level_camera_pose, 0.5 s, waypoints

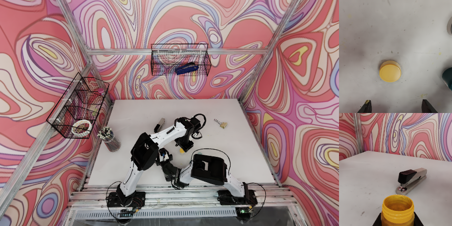R -63 807 381, -36 2 93, 93 -3 36, 33. L 83 820 390, 2 100 -2, 62 -3 -78, 54. Camera 892, 0 77 64, 100 0 0
R484702345464502593593497536033 L521705348502600498562497422054

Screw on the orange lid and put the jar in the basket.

R484702345464502593593497536000 L521708350501600500566500424054
